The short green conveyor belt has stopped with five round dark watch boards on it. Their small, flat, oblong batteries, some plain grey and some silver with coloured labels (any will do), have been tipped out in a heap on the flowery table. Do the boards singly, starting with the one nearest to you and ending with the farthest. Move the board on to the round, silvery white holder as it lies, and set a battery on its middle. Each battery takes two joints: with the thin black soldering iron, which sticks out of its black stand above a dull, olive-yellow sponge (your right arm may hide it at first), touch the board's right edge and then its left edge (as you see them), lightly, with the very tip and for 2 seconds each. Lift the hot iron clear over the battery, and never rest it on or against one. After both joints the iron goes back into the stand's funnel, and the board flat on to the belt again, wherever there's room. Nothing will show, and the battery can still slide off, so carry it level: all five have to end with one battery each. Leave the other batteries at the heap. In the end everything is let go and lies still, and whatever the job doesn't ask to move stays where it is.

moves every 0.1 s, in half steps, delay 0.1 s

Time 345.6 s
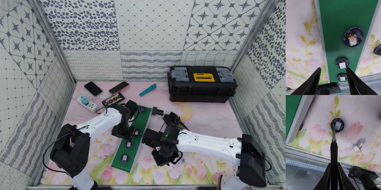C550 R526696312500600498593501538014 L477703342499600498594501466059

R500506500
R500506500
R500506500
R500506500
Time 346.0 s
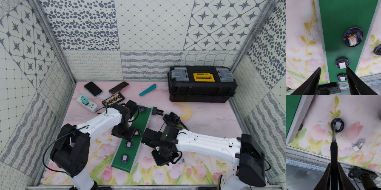C550 R526696312501600497593500538014 L477703342499600498594501466059

R500506500
R502506501
R502506501
R500506500
R500506500
R502506501
R500506500
R502506501
R502506501
R502506501
R502506501
R502506501
R502506501
R500506500
R502506501
R502506501
R500506500
R500506500
R500506500
R500506500
R500506500
R489474501
R479442500
R484430499
R497428495
R519452491
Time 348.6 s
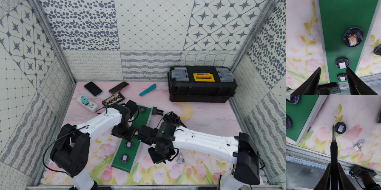C550 R521690313500600498593501538014 L477703342499600498594501466059

R526464491
R519472493
R511472497
R506474500
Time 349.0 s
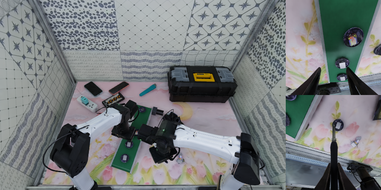C550 R524687312504600496592498538014 L477703342499600498594501466059

R504474499502500507490
R518472510502500507490
R531468520504502508490
R552464535504502508490
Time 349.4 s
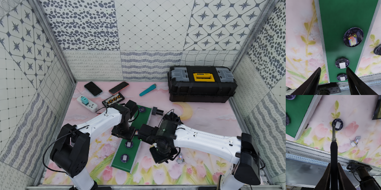C550 R524687312503600496593498538014 L477703342499600498594501466059

R570466545505502506490
R575474542
R578478539504496501490
R577480541504494501490
